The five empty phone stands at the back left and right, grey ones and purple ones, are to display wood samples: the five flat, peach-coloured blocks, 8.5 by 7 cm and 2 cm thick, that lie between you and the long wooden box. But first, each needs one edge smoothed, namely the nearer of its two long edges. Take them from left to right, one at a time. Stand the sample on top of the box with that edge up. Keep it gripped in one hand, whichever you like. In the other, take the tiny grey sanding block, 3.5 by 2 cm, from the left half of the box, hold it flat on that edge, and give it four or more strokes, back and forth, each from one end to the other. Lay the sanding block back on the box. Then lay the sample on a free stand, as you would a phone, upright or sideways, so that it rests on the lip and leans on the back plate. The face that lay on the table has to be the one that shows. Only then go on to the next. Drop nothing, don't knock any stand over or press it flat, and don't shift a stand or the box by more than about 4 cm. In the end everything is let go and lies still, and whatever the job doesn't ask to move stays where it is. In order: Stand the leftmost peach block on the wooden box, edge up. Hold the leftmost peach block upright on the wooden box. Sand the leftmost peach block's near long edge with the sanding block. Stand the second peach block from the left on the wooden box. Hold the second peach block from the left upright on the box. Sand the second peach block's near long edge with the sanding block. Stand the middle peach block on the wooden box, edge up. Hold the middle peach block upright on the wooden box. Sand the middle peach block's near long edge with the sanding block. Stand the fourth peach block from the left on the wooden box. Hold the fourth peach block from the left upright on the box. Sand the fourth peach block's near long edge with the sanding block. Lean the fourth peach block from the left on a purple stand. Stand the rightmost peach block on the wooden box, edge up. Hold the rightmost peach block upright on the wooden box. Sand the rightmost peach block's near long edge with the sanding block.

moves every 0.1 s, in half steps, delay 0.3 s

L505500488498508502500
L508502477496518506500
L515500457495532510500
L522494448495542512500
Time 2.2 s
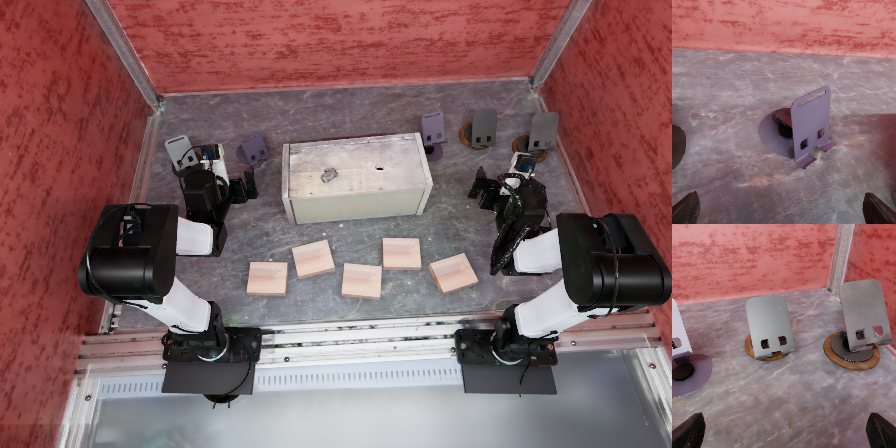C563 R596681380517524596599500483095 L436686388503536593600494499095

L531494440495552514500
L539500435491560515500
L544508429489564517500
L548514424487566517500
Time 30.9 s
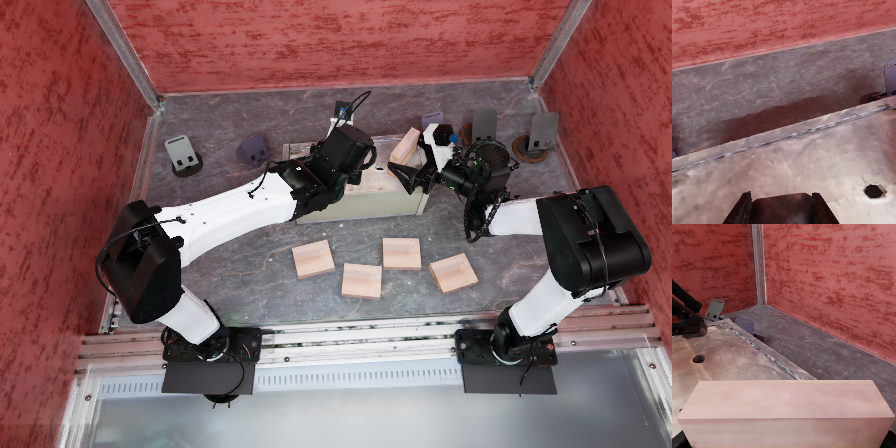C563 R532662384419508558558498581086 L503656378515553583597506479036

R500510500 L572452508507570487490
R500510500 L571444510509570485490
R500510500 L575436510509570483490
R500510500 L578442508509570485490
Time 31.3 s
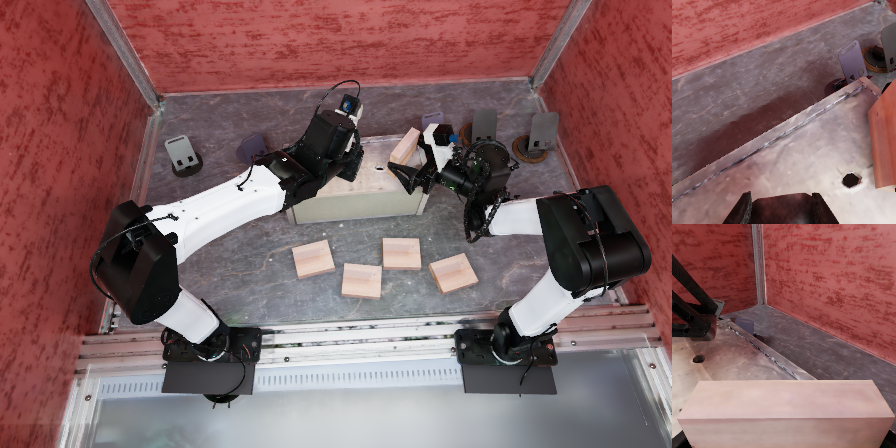C563 R532662384419508558558498581086 L507656379533556576590506456035

R500510500 L576458506507570489490
R500510500 L570464502505572490490
R500510500 L566464501505572490490
R500510500 L564460499505572488490
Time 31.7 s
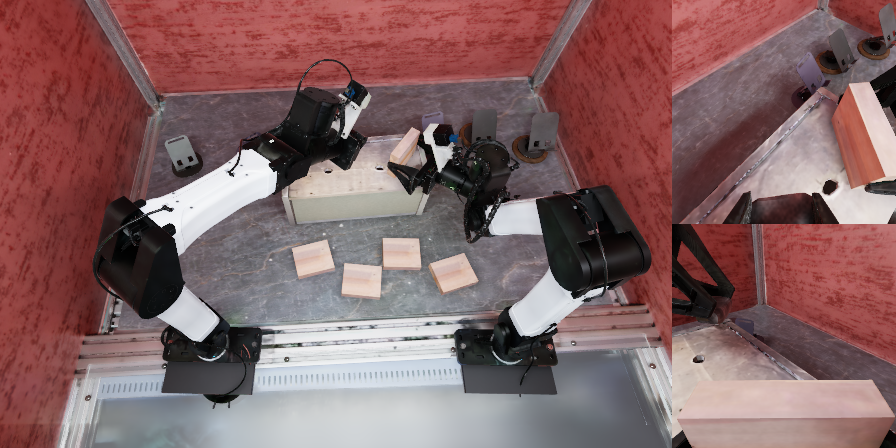C563 R532662384419508558558498581086 L512651381556554563573504432035

R500510500 L563462495505572488490
R500510500 L561464491503572488490
R500510500 L559468489503572488490
R500510500 L561472485501572490490
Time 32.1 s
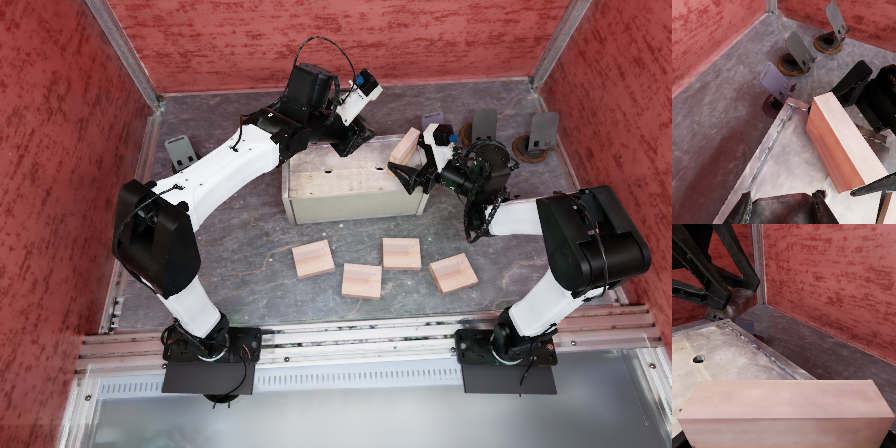C563 R532662384419508558558498581086 L517648383571554544551503414035

R500510500 L564478479501572490490
R500510500 L579494470499558490490
R500510500 L581510464497544490490
R500508500 L581518462495532490490
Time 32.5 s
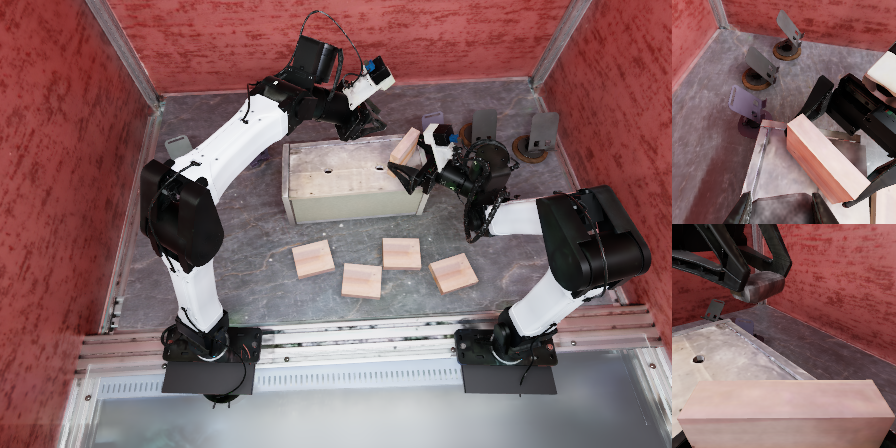C563 R532662384419508558558498581086 L523644385581554523525504403035

R500510500 L573508470497526488490
R500510500 L561500491499518486490
R500508500 L552496508501514486490
R500508500 L547494518501512486490
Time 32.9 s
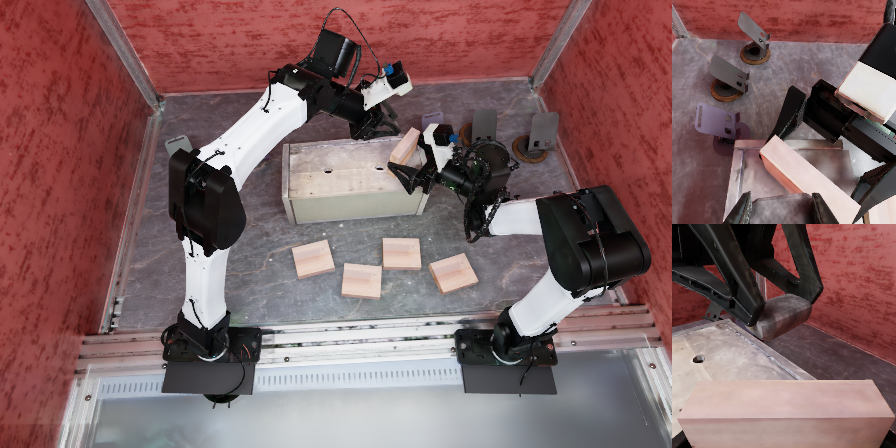C563 R532662384419508558558498581086 L530647382583555509509502400035

R500508500 L545498516501512486490
R500508500 L539500509499512488490
R500508500 L536498503499510488490
R500508500 L536494503499510486490
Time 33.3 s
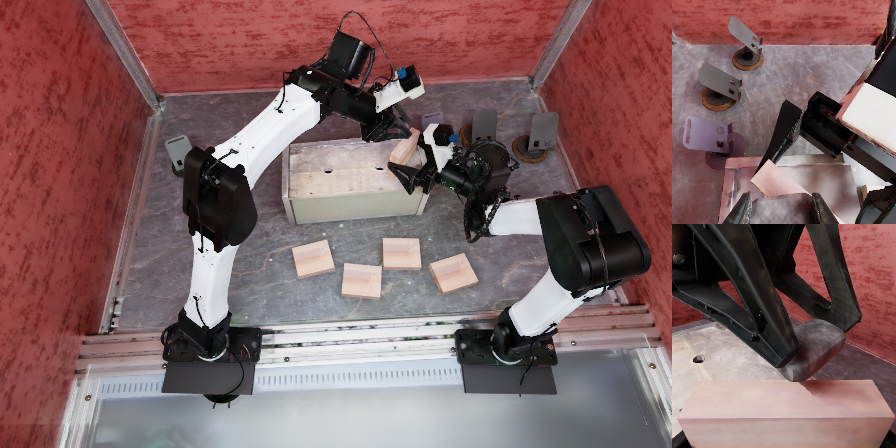C563 R532662384419508558558498581086 L535649383583555507506503400035

R500508500 L536494505499510486490
R500508500 L537496509499510486490
R500508500 L539496509501510486490
R500508500 L534494505499510488490
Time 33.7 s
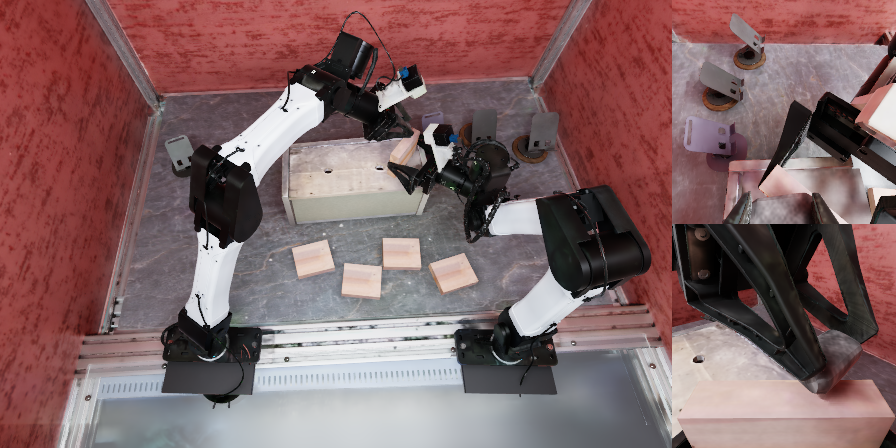C563 R532662384419508558558498581086 L536650384583555506506502400035

R500508500 L530490498499510488490
R500508500 L530490496499510488490
R500508500 L529492494499510488490
R500508500 L529492494499510488490
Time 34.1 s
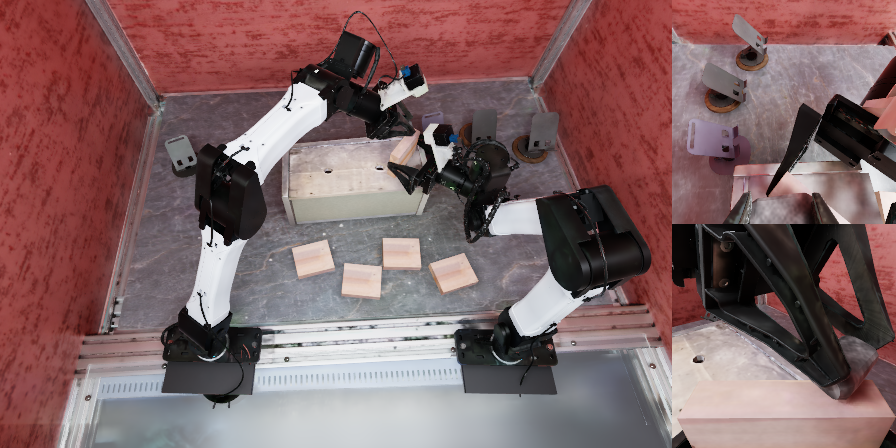C563 R532662384419508558558498581086 L538651386584555507506503400035

R500508500 L525492494499510488490
R500508500 L518490497499506490490
R500508500 L510492499498504494490
R500508500 L504492500
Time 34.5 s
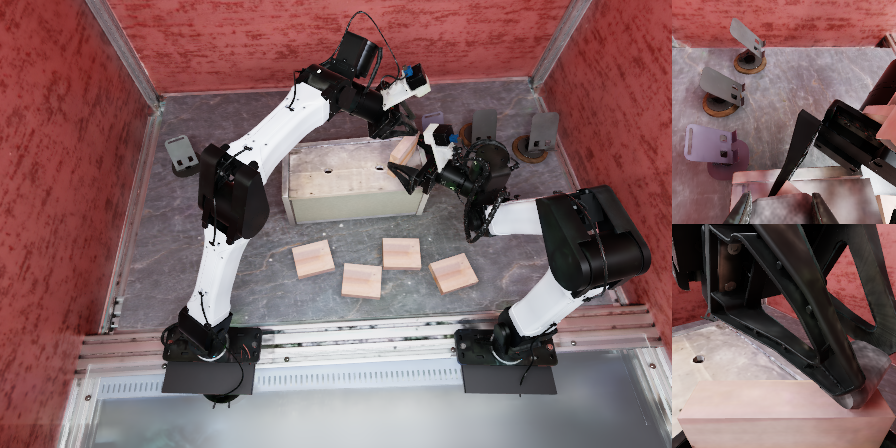C563 R532662384419508558558498581086 L539651386585553505504503400035

R500508500 L502494500
R500508500
R500508500
R500508500
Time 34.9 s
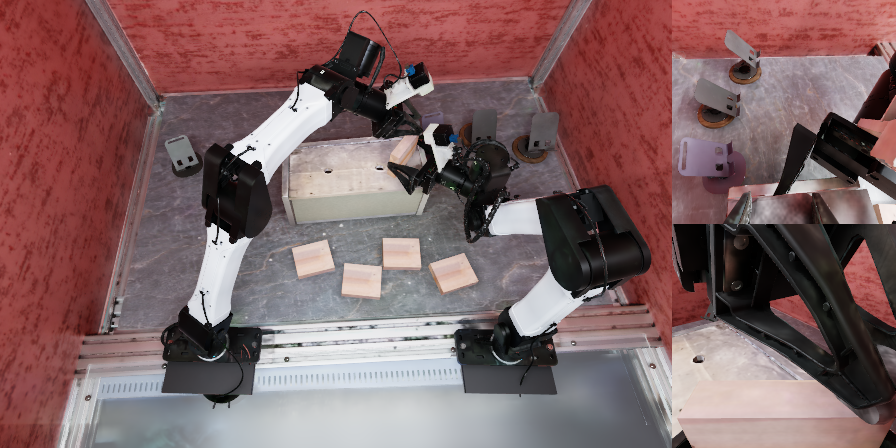C563 R532662384419508558558498581086 L541650386587550502502502400035

R500504500 L496494498504500498507
R500500500 L492488495506500496500
L492496495506500496500
L491502493
L478496472
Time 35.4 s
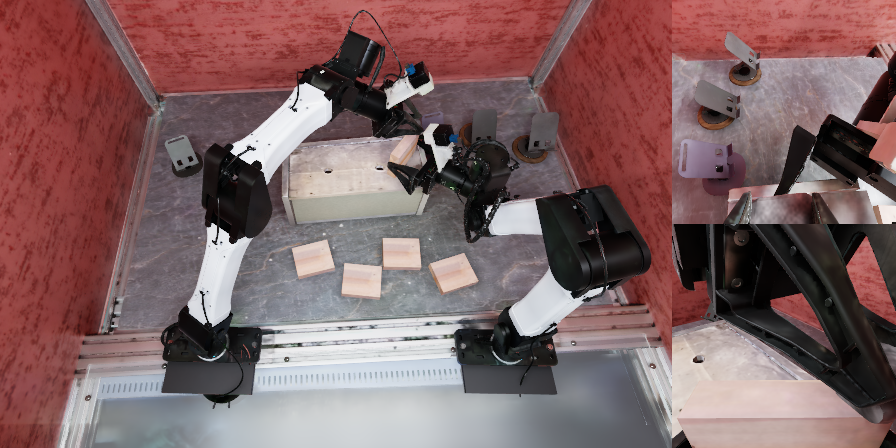C563 R532662384419508558558498581086 L542650386587549502501502400035

L464498453
L447502432
L440504423
L452502442
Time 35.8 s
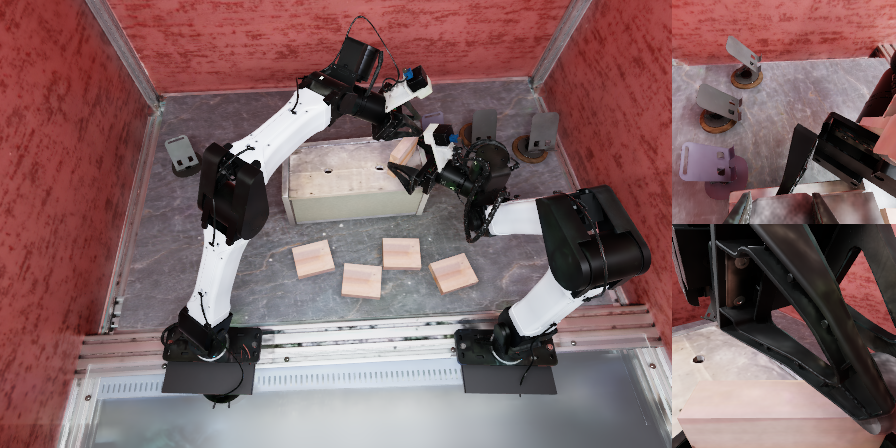C563 R532662384419508558558498581086 L541651385588547503501505400036

L452510442498498504500
L453516440498498504500
L472522468495498508500
L498524504491498509500
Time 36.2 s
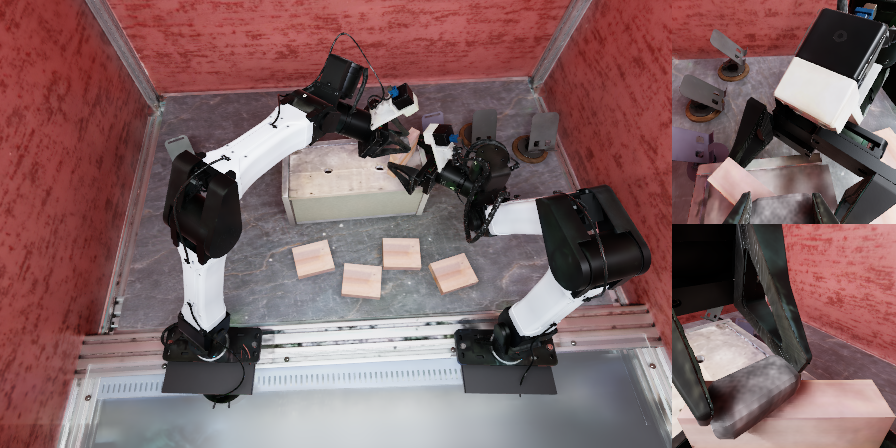C563 R532662384419508558558498581086 L534651375588547503501504400036

L523524540493498509500
L534522557495498508500
L533522559495498508500
L532522557495496510500
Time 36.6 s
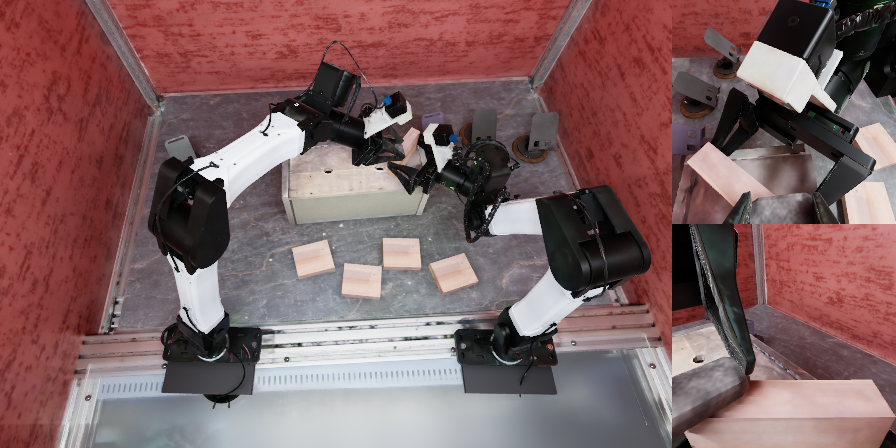C563 R532662384419508558558498581086 L532651372588547503501504400036

L530514555497496508500
L528506552497496508500
L497504508499496508500
L467504465500496506500
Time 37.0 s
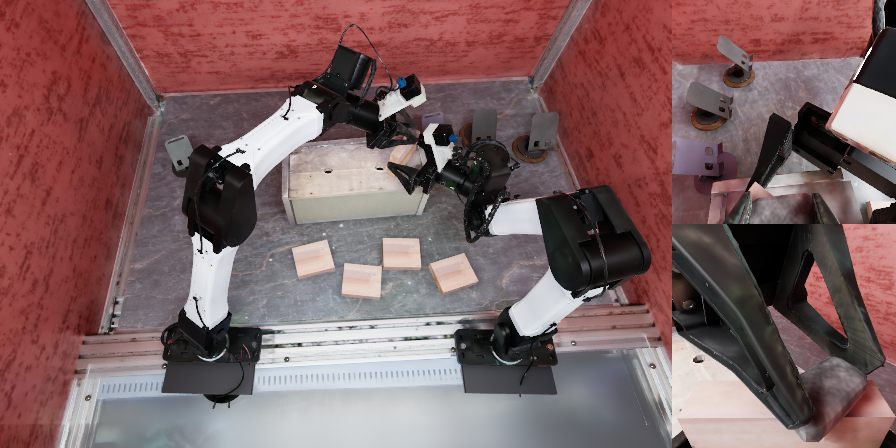C563 R532662384419508558558498581086 L540651382589546502500504400036

L452506446499496508500
L443498433500496506500
L443504435502496506500
L454502450504496504500
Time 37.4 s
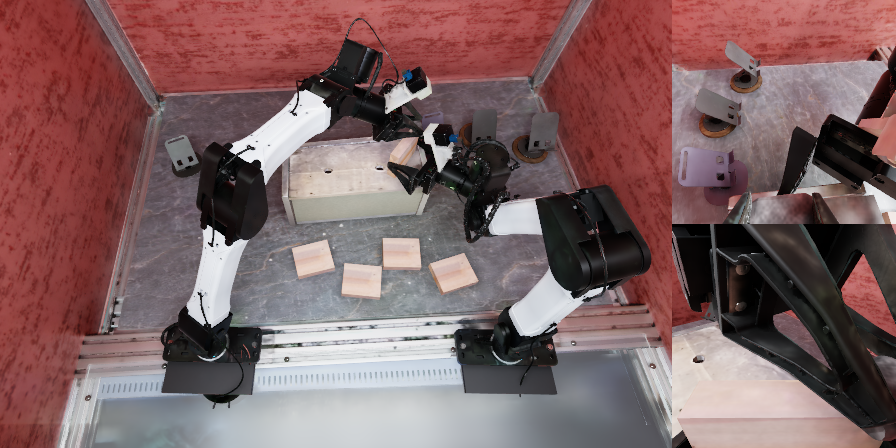C563 R532662384419508558558498581086 L541651384589546502500505400036

L452508448500496506500
L450518446500496506500
L472520476499496508500
L497524508493496509500
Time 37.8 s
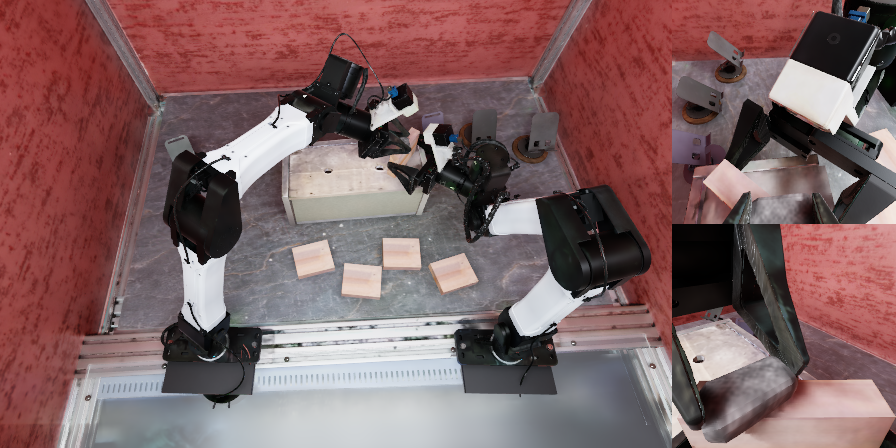C563 R532662384419508558558498581086 L534651374588547501500503400035

L523524544495496510500
L531522559495496510500
L531522561495494510500
L531522559495494510500
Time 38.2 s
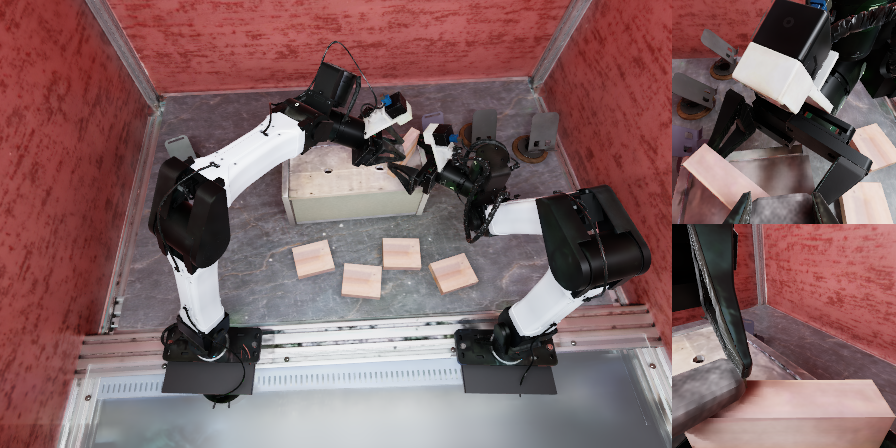C563 R532662384419508558558498581086 L532651371589546501500504400035

L530514557497494510500
L528504554499494508500
L495504510499494508500
L465504465499494508500
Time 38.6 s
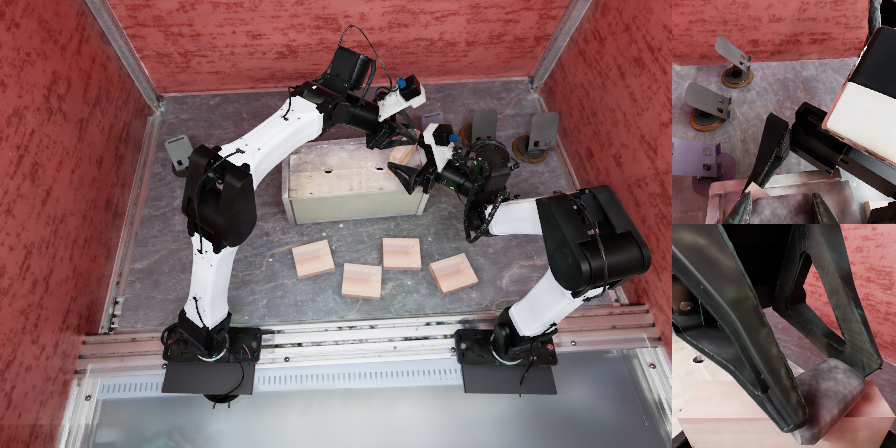C563 R532662384419508558558498581086 L540651382589546501500504400035

L454506448499494508500
L445498437499494508500
L445502437502494506500
L456500452504494504500
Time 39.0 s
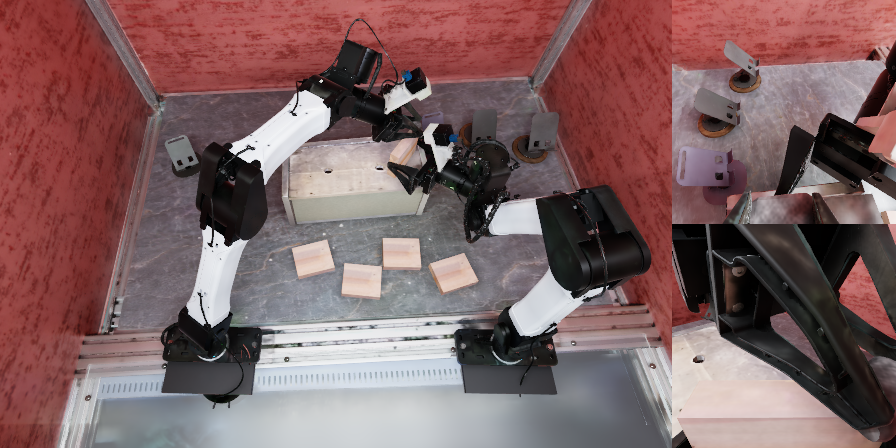C563 R532662384419508558558498581086 L541651384589546502500504400035

L452508448502494506500
L450516448500494506500
L472518478499494508500
L497522512495494510500
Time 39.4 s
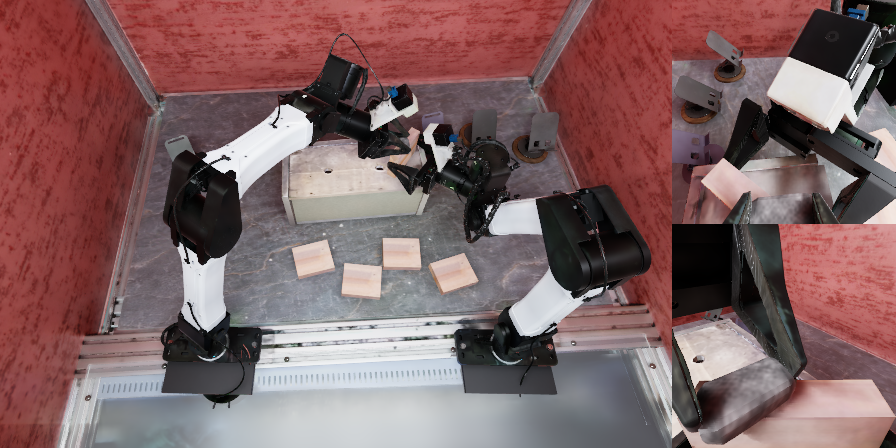C563 R532662384419508558558498581086 L534651374588547501500503400035

L522524546495494510500
L533522563495494510500
L533522563495494510500
L531522561495494510500
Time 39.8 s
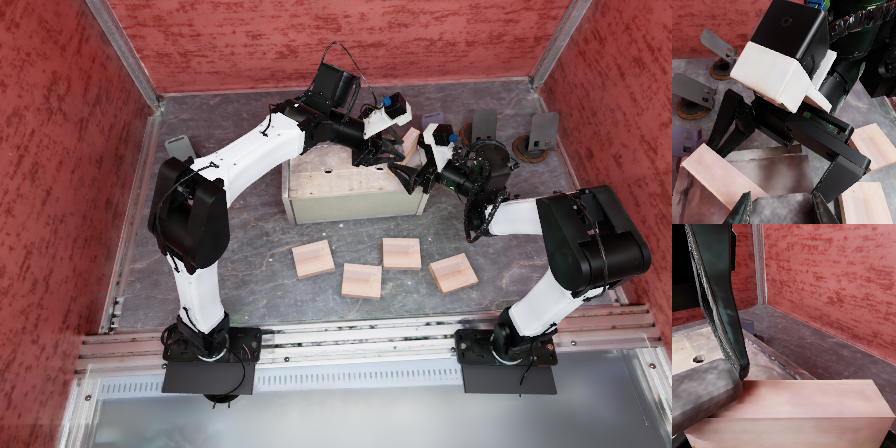C563 R532662384419508558558498581086 L531651370589546501500504400035

L530520557495494510500
L528518554495494512500
L515518537495494512500
R500494498 L499506516495494512500
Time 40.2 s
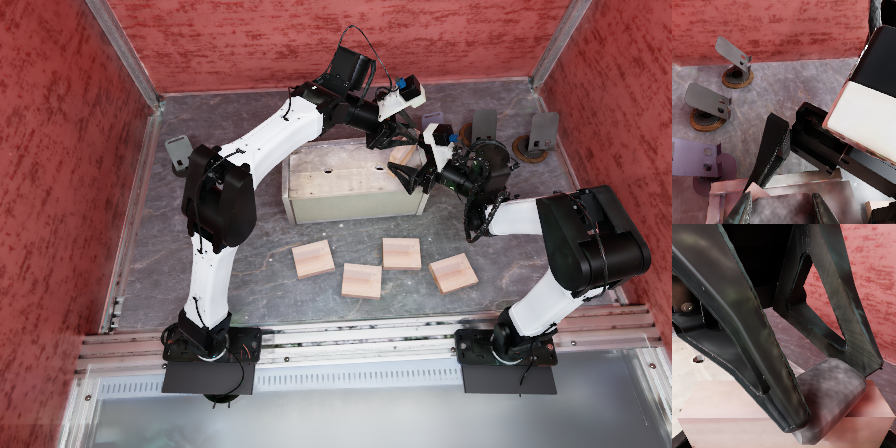C563 R532662384419508558558498581086 L540652382589546501500504400035

R500490498 L486496501493494511500
R500486498 L484484501497496510500
R500482498 L484484505497496508500
R500480498 L484496503497496510500
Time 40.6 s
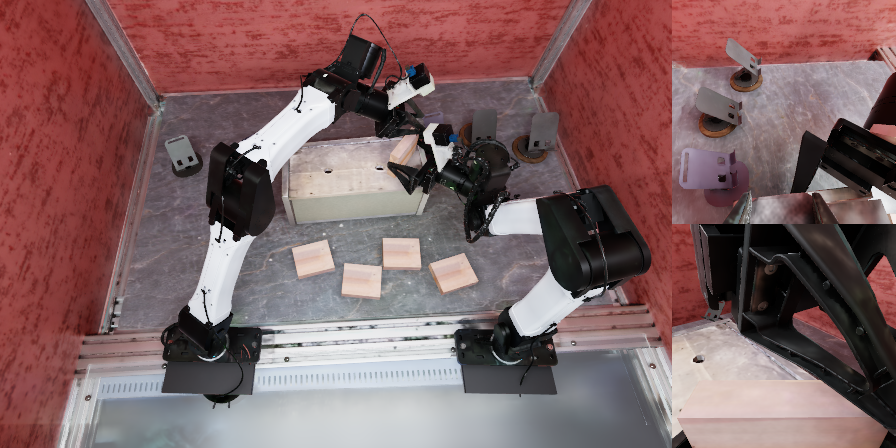C563 R532662384419508558558498581086 L544652388589546501500503400035

R500478496 L484508501495496510500
R500478496 L486510501495496510500
R500476496 L486506505497496508500
R500474496506500502490 L485498507499496508500
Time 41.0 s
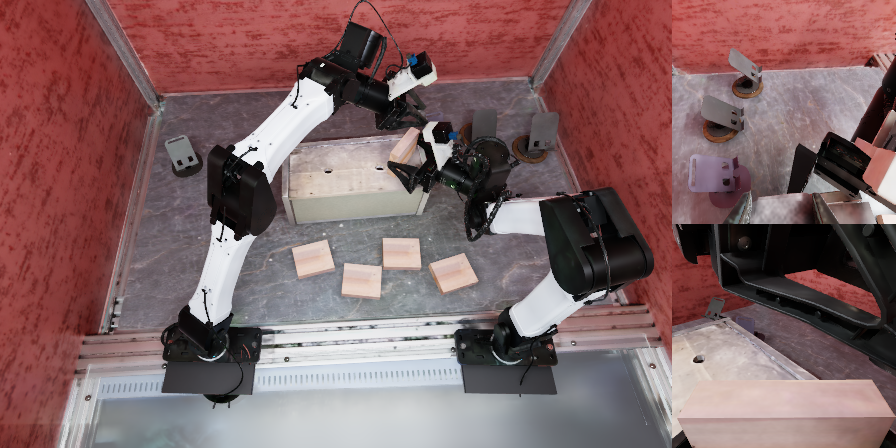C563 R532662384419510558558500581086 L543645387589546501500503400035

R500474496506500502490 L487502507499496508500
R500474496508500503490 L487510507499496508500
R500474496508500503490 L487520507497496508500
R500474496508500503490 L487522507497496508500
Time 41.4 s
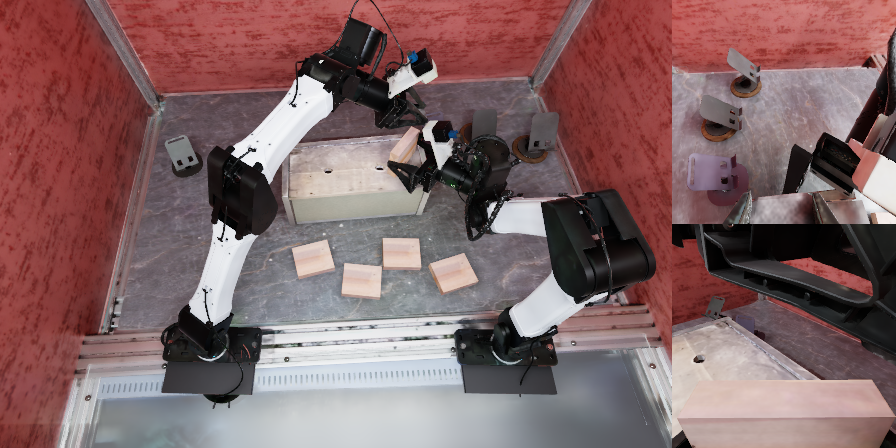C563 R532662384419511558558501581086 L543643386588547501500503400035

R500474496508500503490 L487522509499496508500
R500474496508500503490 L487522509499496508500
R500476498510500503490 L489520509499496508500
R500476498510500503490 L491518507500498506500
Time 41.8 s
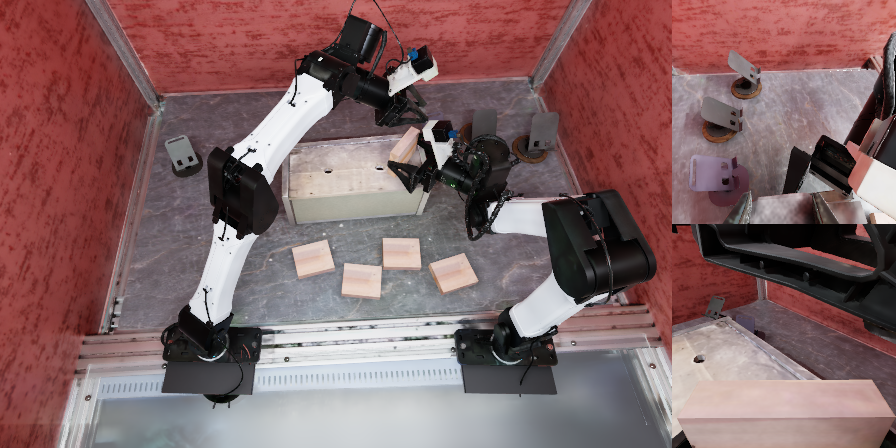C563 R532662384419512558558501581086 L543642386588547501500502400035

R500476500510500503490 L494514506
R500478500510500503490 L498506502
R500478500512500501490
R500478500512500501490 L502496500
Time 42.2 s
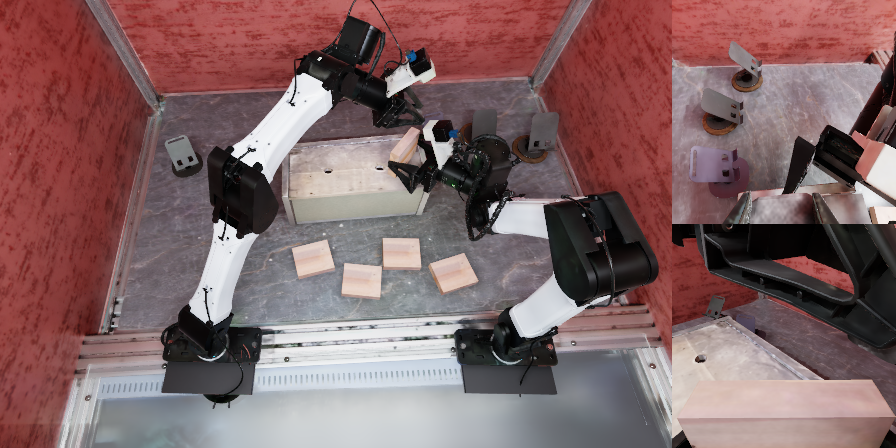C563 R532662384419512558558502581086 L541644387587549502501501400035

R500478502510500501490 L502496498
R500478502510500501490 L502496498
R500478504510500501490 L502496498
R500480504510500501490 L502496500
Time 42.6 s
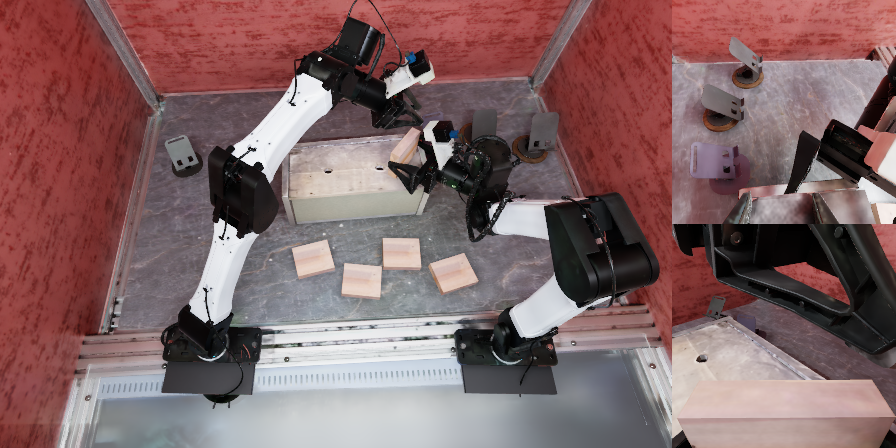C563 R532662383419512558559503581086 L541645387586550502501502400035

R500482504510500501490 L502496500
R500484504508500501490 L500496500
R500488504506500500490 L500496500
R500492502 L500496500
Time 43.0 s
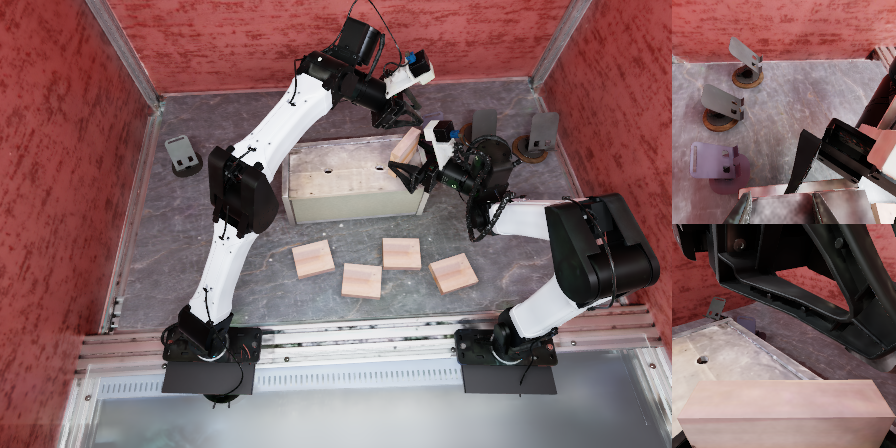C563 R532661383419511558559502581086 L541645387586550502501502400035

R500492502 L502496498
R500494502 L502496500
R500496502 L500496500
R500498502 L500496500
